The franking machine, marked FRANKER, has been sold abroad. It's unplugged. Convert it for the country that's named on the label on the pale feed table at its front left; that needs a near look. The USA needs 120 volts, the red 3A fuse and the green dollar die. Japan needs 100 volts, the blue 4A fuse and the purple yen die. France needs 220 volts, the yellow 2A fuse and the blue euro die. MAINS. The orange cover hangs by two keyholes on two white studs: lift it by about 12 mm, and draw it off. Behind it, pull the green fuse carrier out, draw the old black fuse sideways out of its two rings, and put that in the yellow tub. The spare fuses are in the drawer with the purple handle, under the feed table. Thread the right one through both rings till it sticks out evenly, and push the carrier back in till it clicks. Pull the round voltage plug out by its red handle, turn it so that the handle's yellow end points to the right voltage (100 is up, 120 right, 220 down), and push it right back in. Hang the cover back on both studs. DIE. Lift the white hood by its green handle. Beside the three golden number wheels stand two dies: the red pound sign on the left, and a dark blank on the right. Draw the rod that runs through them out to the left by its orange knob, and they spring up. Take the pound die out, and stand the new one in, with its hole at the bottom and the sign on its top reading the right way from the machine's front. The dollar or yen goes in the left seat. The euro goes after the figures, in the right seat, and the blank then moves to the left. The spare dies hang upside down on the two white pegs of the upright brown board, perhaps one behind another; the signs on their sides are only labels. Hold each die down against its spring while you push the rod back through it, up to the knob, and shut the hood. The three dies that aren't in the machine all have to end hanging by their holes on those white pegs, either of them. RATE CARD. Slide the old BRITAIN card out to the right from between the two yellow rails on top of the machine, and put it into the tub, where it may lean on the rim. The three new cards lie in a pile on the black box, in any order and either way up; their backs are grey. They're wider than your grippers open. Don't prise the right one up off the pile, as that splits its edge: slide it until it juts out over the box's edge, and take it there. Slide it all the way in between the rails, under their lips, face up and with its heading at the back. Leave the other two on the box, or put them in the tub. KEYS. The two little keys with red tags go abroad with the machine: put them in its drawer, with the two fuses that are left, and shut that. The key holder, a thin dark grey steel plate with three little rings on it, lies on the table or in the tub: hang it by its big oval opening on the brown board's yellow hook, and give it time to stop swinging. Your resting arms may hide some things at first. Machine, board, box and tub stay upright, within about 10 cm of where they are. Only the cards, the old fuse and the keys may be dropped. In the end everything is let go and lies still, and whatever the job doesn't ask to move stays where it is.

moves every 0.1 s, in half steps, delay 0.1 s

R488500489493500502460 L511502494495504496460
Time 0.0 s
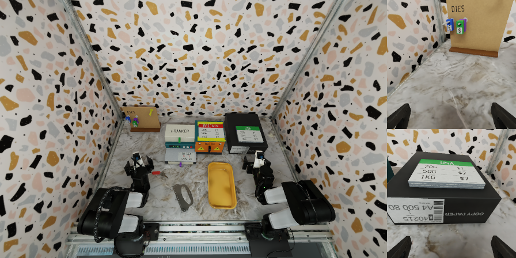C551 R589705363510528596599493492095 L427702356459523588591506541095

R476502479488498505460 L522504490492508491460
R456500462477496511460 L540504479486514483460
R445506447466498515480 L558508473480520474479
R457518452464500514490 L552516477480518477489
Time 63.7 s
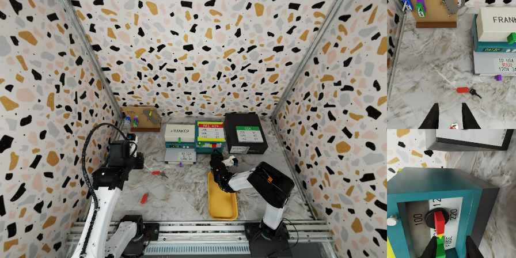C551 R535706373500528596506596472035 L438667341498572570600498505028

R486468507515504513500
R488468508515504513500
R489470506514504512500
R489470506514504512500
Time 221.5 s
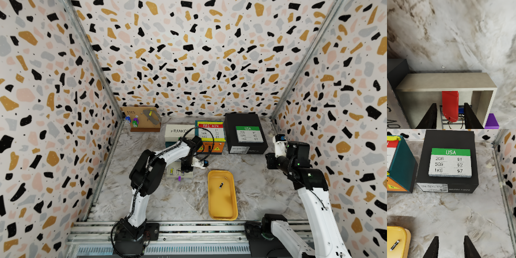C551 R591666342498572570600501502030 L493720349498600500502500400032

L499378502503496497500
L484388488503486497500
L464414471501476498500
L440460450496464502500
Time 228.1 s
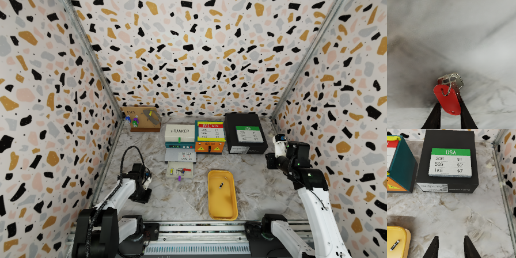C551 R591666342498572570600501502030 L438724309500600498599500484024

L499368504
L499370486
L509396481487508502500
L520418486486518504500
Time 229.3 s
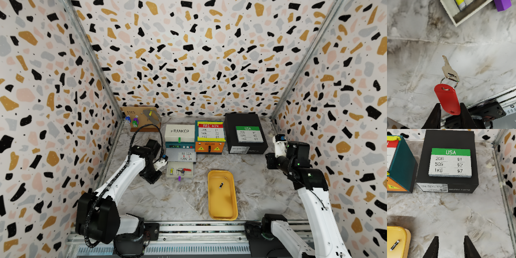C551 R591666342498572570600501502030 L453699326499600498583500444023

L557484563504558498500
L555482564504560498500
L557482563504560498500
L558484561504562501500
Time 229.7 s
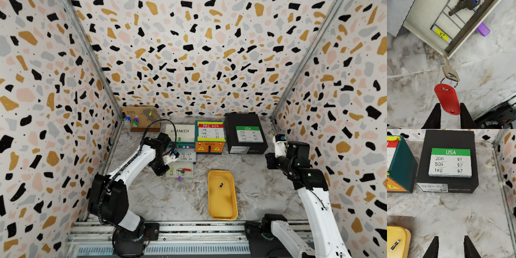C551 R591666342498572570600501502030 L461699336499600499564500423023

L559484560504562501500
L556484557503562500500
L537484537502544501500
L530484529500540500500
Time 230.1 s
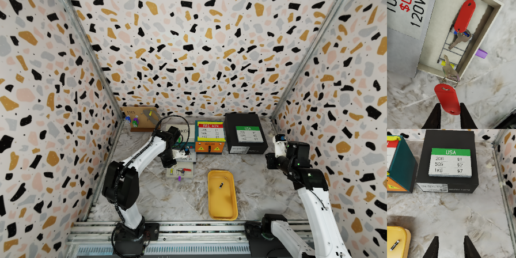C551 R591666342498572570600501502030 L470699347499600502540502408023

L530484523499538502500
L532484528499540502500
L525486517499530502500
L519486509497526503500
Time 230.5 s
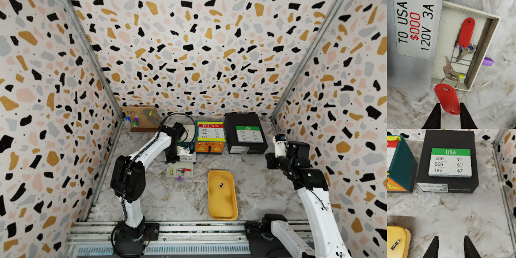C551 R591666342498572570600501502030 L475699353500600503524503403023

L516486506497524503500
L516484509497522503500
L515486508496520502500
L512486505496518502500
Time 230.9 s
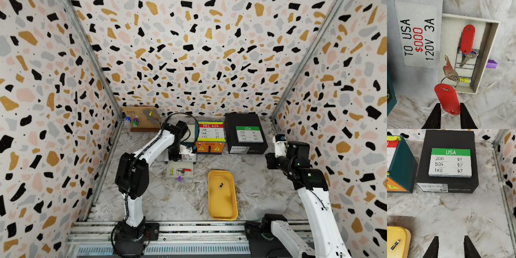C551 R591666342498572570600501502030 L478699356500600503514503401023

L513486503497518500500
L513486503497518500500
L513486501497516500500
L510488498497512500500
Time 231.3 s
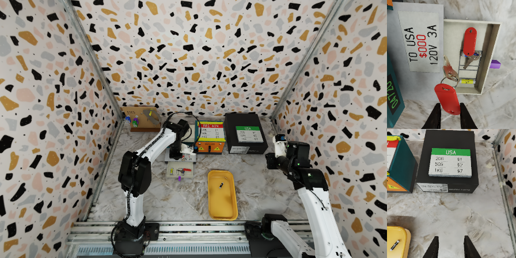C551 R591666342498572570600501502030 L479699358500600503507503400023

L507488492496508502500
L505488491496506502500
L504486493497506500500
L504486493
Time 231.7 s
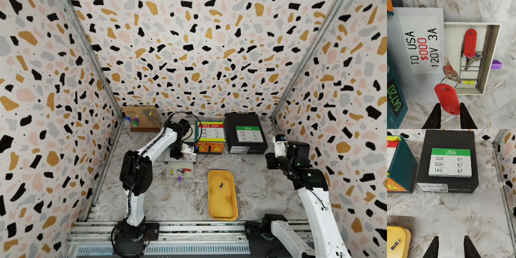C551 R591666342498572570600501502030 L480699359500600502505502400023

L504486493
L502488494
L502492494
L501498496
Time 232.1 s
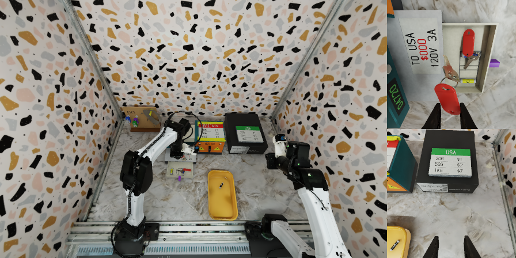C551 R591666342498572570600501502030 L480698358500600502503502400023

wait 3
L502508501
L502518501
L500538500
L499558502
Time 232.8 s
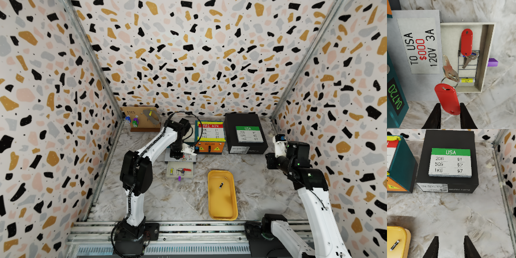C551 R591666342498572570600501502030 L480698358500600501502501400023

L492566501
L486562507
L478558510
L474554512
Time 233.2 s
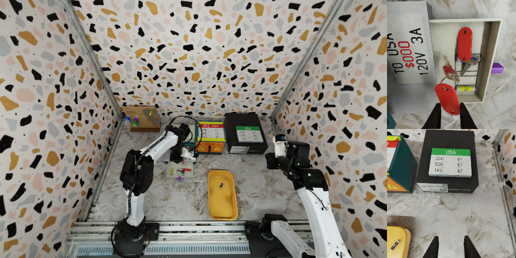C551 R591666342498572570600501502030 L479707356499600499501499400023

L478536513505498497500
L480530514507498498500
L484526512507498498500
L481528507
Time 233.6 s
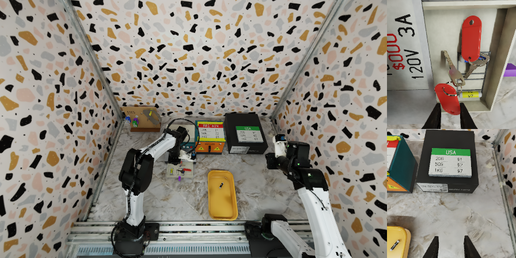C551 R591666342498572570600501502030 L476713357499600500501500400023

L481522507
L481518507
L483518507
L483520504
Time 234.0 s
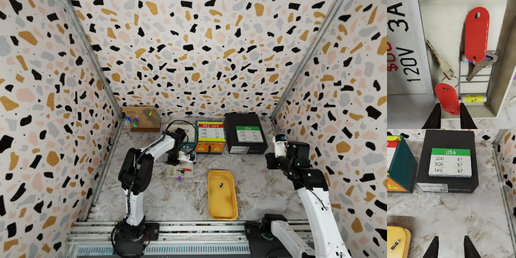C551 R591666342498572570600501502030 L475716357499600500501500400023

L482520503
L482520503
L485516502
L487512502
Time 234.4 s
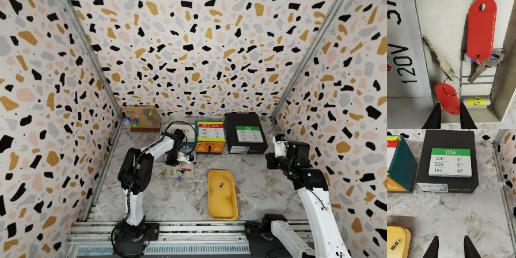C551 R591666342498572570600501502030 L473718357500600501501501400023

L490510502
L490510499
L490506499
L494502500
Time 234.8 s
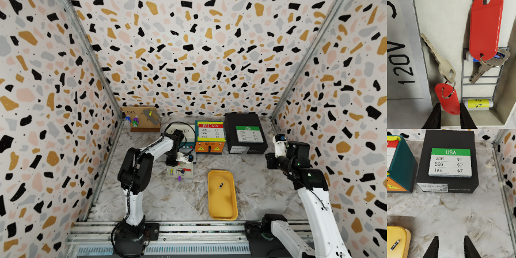C551 R591666342498572570600501502030 L473720357500600501502501400023

L497498503
L499496502
hold
hold
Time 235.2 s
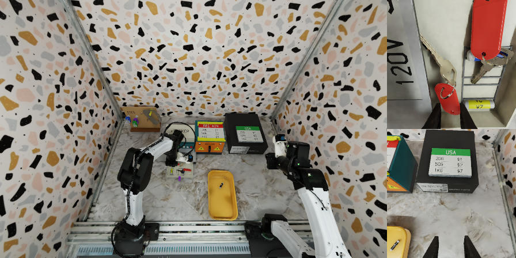C551 R591666342498572570600501502030 L472720357500600501502501400023

hold
hold
hold
hold
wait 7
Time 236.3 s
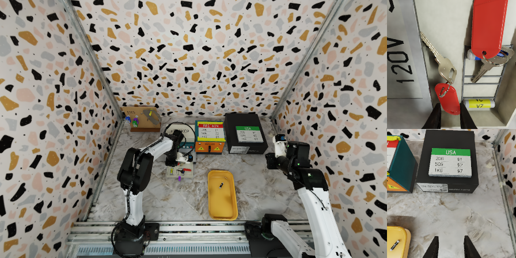C551 R591666342498572570600501502030 L472720357499600502502502400023

hold
hold
hold
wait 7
L500500500500500500514
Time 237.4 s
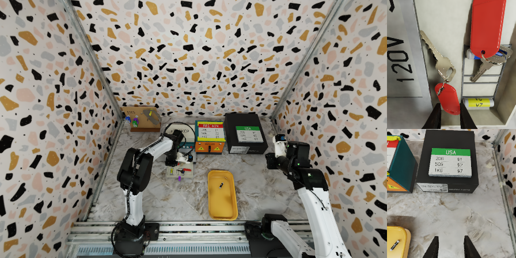C551 R591666342498572570600501502030 L472720357499600501502501400023

L500500500500500500509
L500500500500500500505
L503500508
L503500508
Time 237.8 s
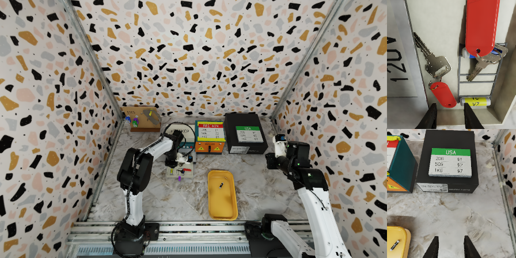C551 R591666342498572570600501502030 L472720356499600500502500400032

L503500508
L502500507
L503476505
L502452504
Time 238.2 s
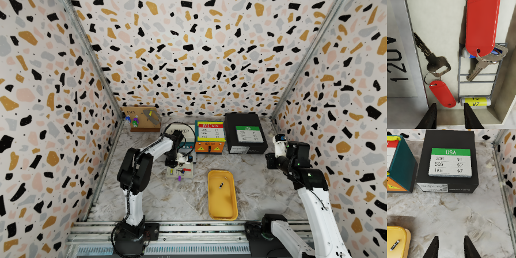C551 R591666342498572570600501502030 L472720356499600500502500400032

L503414505503498500500
L503380503503496500500
L504394490501482498500
L501426472497470500500
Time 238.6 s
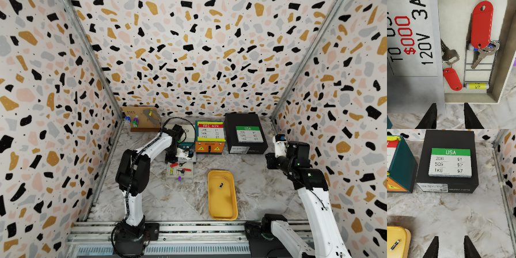C551 R591666342498572570600501502030 L473708360501600505503505400032

L500474455490458502500
L503500454490450502500
L511510457494444500500
L513512458497442500500
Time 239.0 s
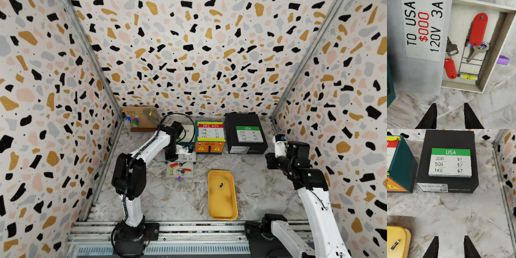C551 R591666342498572570600501502030 L473702356500600505522504403032

L516508466501440498500
L517508472504438498500
L517508475505438497500
L517510475505438497500
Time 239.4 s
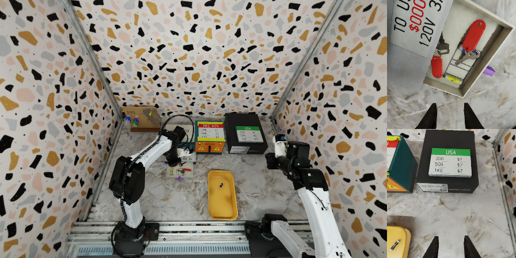C551 R591666342498572570600501502030 L475703350498600504547504412032

L515510476505438497500
L517510478504438495500
L517510478504436495500
L515510476504436495500
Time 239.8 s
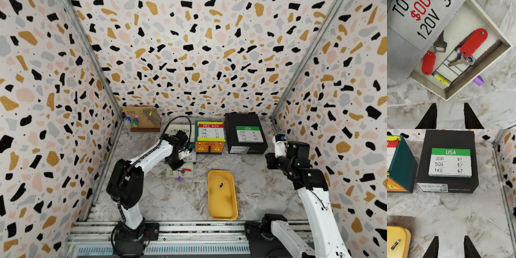C551 R591666342498572570600501502030 L477705346498600506570505429032

L517510475505438494500
L515510473505438494500
L515510476505438494500
L517510478505438494500
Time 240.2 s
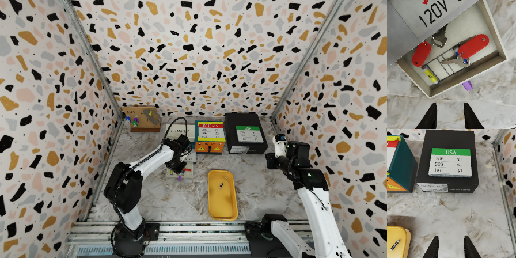C551 R591666342498572570600501502030 L480706342499600507588505452032

L512508486504454495500
L509508487503456497500
L508508488504460498500
L509508484504460498500
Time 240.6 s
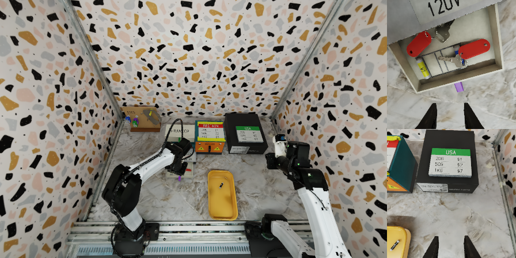C551 R591666342498572570600501502030 L482707340499600509596503474032

L509508481503462497500
L507508482503460497500
L506508484503460497500
L505508488503470497500
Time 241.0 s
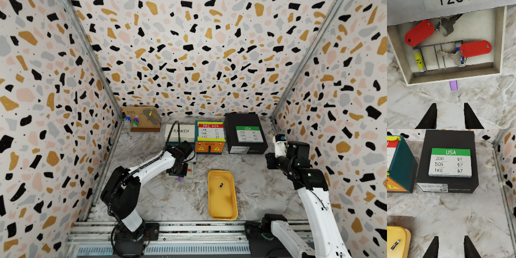C551 R591666342498572570600501502030 L483708337499599510600502491032

L504506493503480500500
L501504496502488501500
L500504497500494503500
L498504496
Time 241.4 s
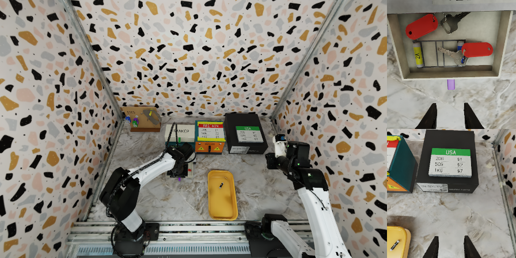C551 R591666342498572570600501502030 L484709336500599511600500501032

L498504496
L498504496
L498504496
L497504497
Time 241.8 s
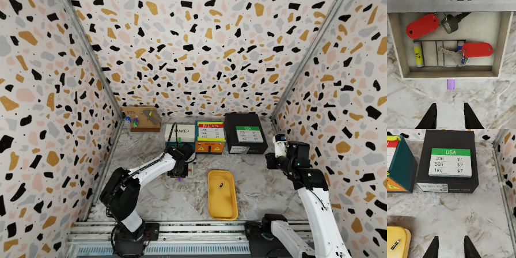C551 R591666342498572570600501502030 L484709336499599512600501502032

L497504497
L497504497
L500502497
L500502497
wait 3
L500516500
L500530503
L502558504500500500500
L505574510
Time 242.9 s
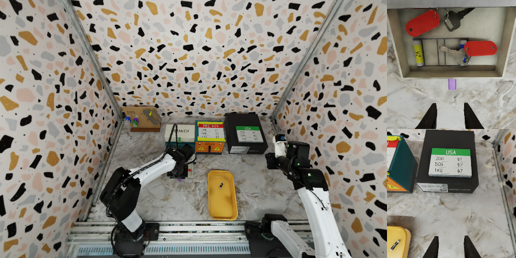C551 R591666342498572570600501502030 L483711335498599511600502502032

L507560514
L510546519507500495500
L513536522508500494500
L508528518507500495500
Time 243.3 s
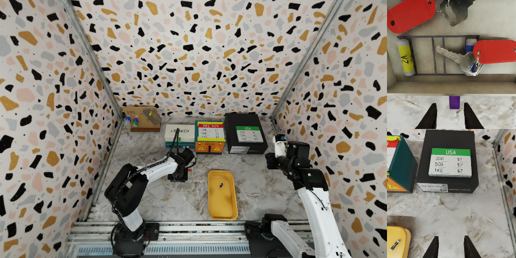C551 R591666342498572570600501502030 L483720335497599510600503502032

L505520515
L505510512504500498493
L504506511504500498493
L501506508501500498486
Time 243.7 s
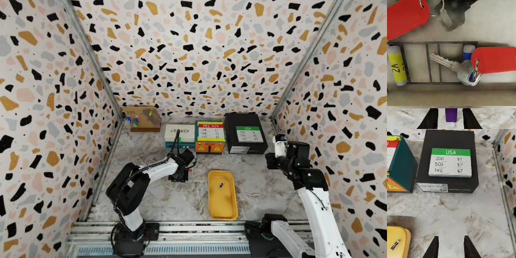C551 R591666342498572570600501502030 L484722336498599512600502502028

L500506506501500498486
L499506504500500500487
L500506503500500500491
L500504503500500500492
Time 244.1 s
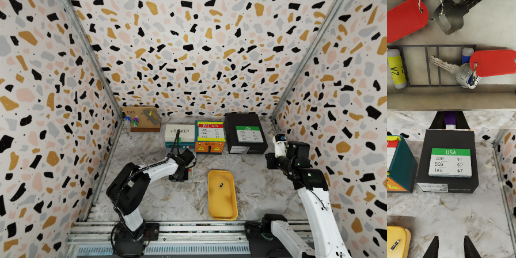C551 R591666342498572570600501502030 L484723337498599512600501502012

L502504501500500500495
L502504501500500500495
L502504515
L502504528
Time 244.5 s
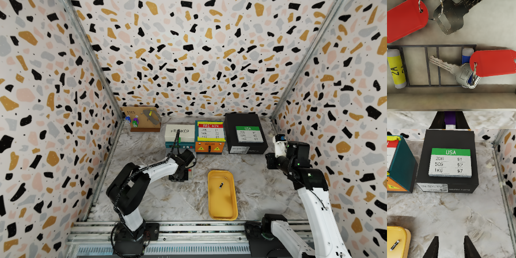C551 R591666342498572570600501502030 L484723337498599512600501502012

L504502532
L503504530506502500490
L503504524508502499490
L503504524511500499490
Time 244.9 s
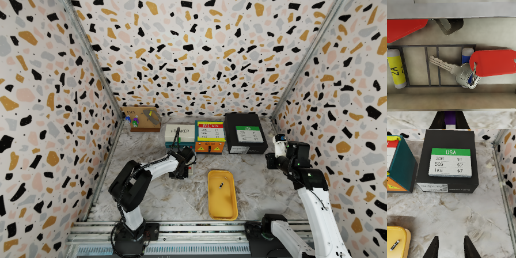C551 R591666342498572570600501502030 L484723340498599513600501502012

L505502531515500498490
L502502537520500499490
L504502541523500498490
L504502541523500498490
L504502535520500499490
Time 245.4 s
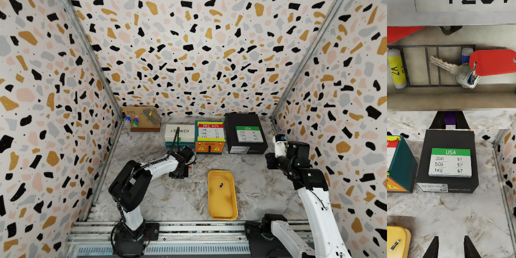C551 R591666342498572570600501502030 L484723341499599515600501502012

L503502530517500499490
L503502527514500499490
L503504524513500501490
L504502522511500499490
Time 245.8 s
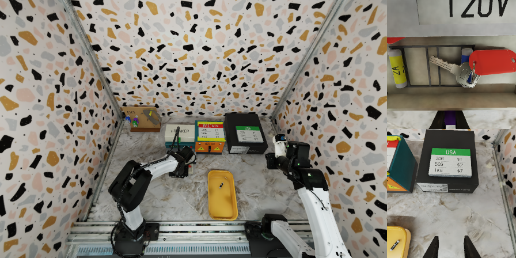C551 R591666342498572570600501502030 L484723343499599517600501502012

L504502522511500499490
L504504522511500499490
L504502522511500499490
L504502522511500499490
L504504522511500499490
L504504522511500499490
L504502522511500499490
L504504522511500499490
L504502532516500500490
L504502541520500499490
L504502559527500500490
L504502575535500499490
L506500585543500500490
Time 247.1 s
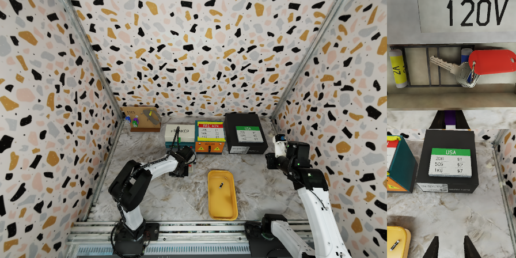C551 R591666342498572570600501502030 L484723345499598520600501502012

L506500587547500498490
L504500586551500499490
L506498585554500499490
L506500563541500499490
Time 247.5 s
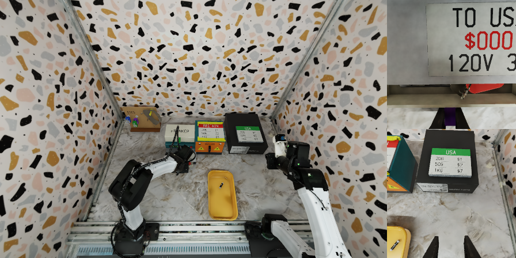C551 R591666342498572570600501502030 L484723354499592538600500502012

L504500541527500500490
L505502525516500500490
L504502522514500499490
L504502520508500499490
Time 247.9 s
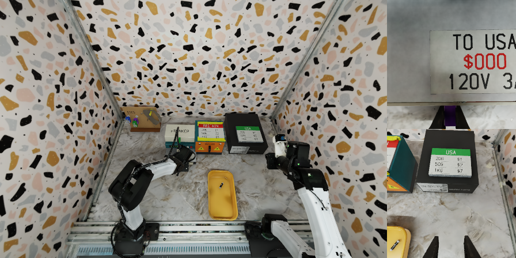C551 R591666342498572570600501502030 L484723358499589546600500502012

L504502517501500498490
L504502517501500498519
L505502515501500498519
L505500515501500498515
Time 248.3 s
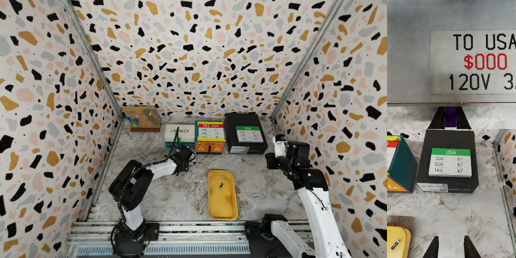C551 R591666342498572570600501502030 L484724358498589545600500502021

L510482516505502497500
L509482514505502497500
L509482514505502497500
L509476508
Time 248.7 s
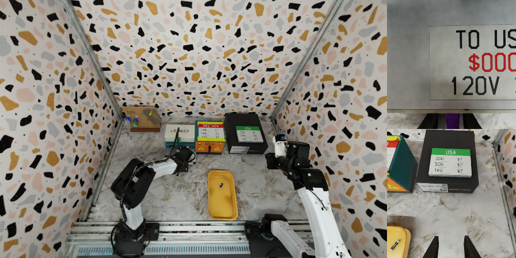C551 R591666342498572570600501502030 L484725358498589545600501502029

L507468504503500497500
L506448490500500497500
L505428476498500496500
L503410463497500495500
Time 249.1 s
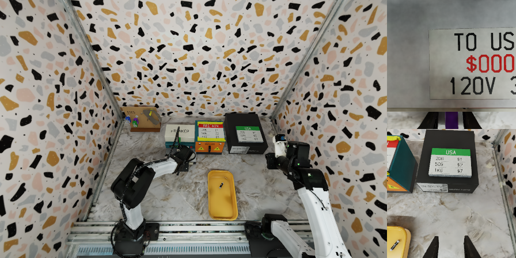C551 R591666342498572570600501502030 L484723358498590544600502502029

L501402453495500496500
L503428460494500498500
L499460467493498499500
L495484475494498500500
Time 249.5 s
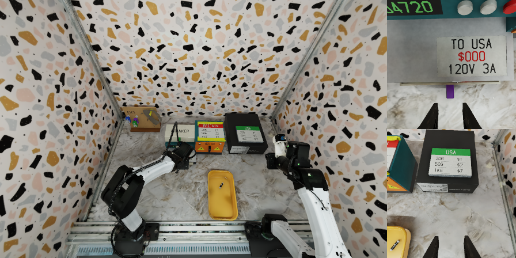C551 R591666342498572570600501502030 L485711355499590544600500501029

L497490479
L500488484
L502486486
L502486489
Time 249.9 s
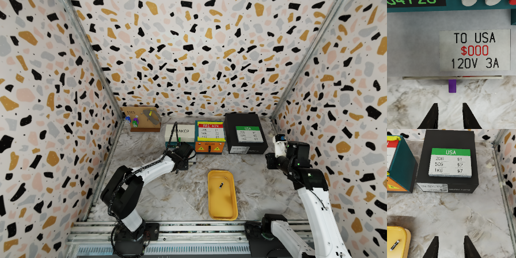C551 R591666342498572570600501502030 L484711353498591542600501502029

L501488493
L498496496
L500504497
L500506497
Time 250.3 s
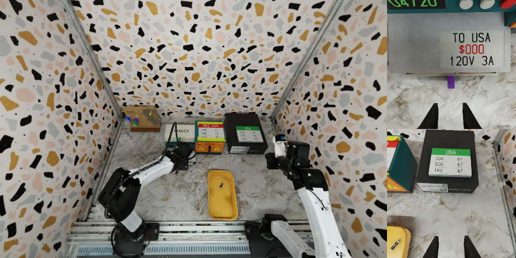C551 R591666342498572570600501502030 L484709353499590543600500502029

L498504499
L498504499
L498504499
L498504499
L498504499
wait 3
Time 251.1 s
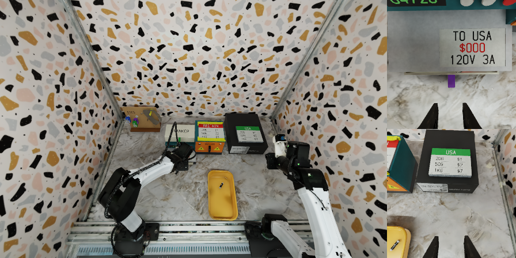C551 R591666342498572570600501502030 L484710352499591542600500502029

hold
L500508506
L501516508
L501534517
L503552527
L504566532
L504568535
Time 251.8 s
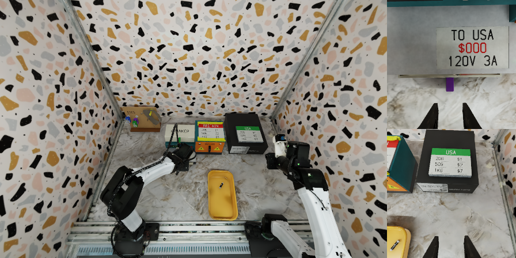C551 R591666342498572570600501502030 L485714353499591542600500502029

L504552535
L505538534505500497500
L505522525505500497500
L503514518
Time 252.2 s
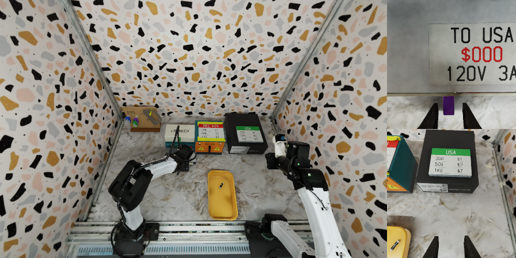C551 R591666342498572570600501502030 L485722356499591542600500502029

L502510513503500500493
L499510510503500500493
L498512509500500500486
L496512507500500500486
